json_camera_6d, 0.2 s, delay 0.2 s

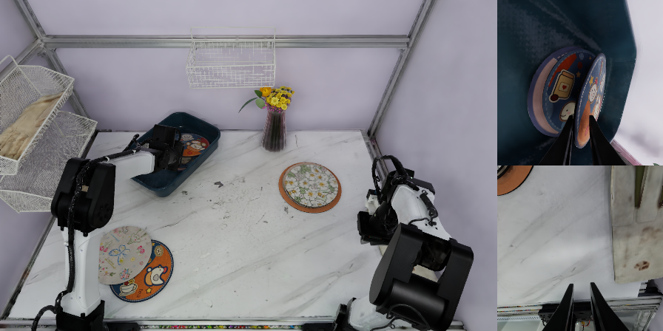R 324 205 787, -5 64 77, 99 16 -7, 21. L -255 -44 1036, 3 -10 99, 23 -97 -11, 20. Camera 824, 0 -64 -76
{"right": {"position": [0.324, 0.205, 0.787], "rotation": [0.162, -0.756, 0.634, 0.986, 0.156, -0.066], "gripper": 0.021}, "left": {"position": [-0.255, -0.044, 1.036], "rotation": [-0.972, -0.236, 0.007, 0.234, -0.966, -0.106], "gripper": 0.020}}

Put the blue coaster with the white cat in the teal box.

{"right": {"position": [0.324, 0.205, 0.787], "rotation": [0.162, -0.756, 0.635, 0.986, 0.155, -0.066], "gripper": 0.021}, "left": {"position": [-0.271, -0.014, 1.043], "rotation": [-0.962, -0.273, -0.031, 0.272, -0.962, 0.011], "gripper": 0.025}}
